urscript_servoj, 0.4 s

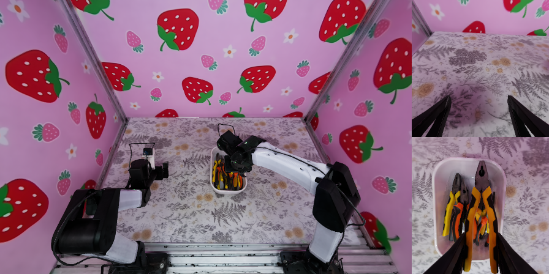R joints 42 110 89 -57 15 38, 340 -65 118, 34 -4 -94, 0 -100 4, 51. L joints 1 91 24 37 4 0, 388 296 73, 86 -6 -51, -5 -100 5, 93. Camera -49 63 797, 64 0 -77, -1 -100 -1
servoj([0.7275, 1.9111, 1.5503, -0.9949, 0.2618, 0.6718]) # right
rq_move(114) # right
servoj([0.0119, 1.5815, 0.4225, 0.6536, 0.0721, -0.0070]) # left
rq_move(0) # left

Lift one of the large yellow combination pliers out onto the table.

servoj([0.7251, 1.8611, 1.5824, -0.9844, 0.2950, 0.6672]) # right
rq_move(227) # right
